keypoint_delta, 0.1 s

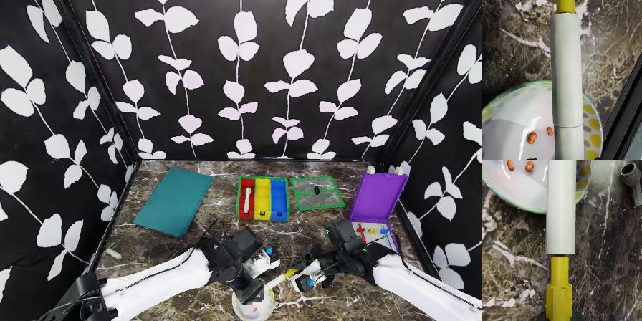R 155 736 265, -69 72 10, -40 -49 77, 14. L 32 727 202, 45 89 -11, 46 -33 -82, 35. Camera 836, -1 72 70, 100 1 0

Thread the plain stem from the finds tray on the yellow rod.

R501500499496495513507509491 L497500498500498493496502500
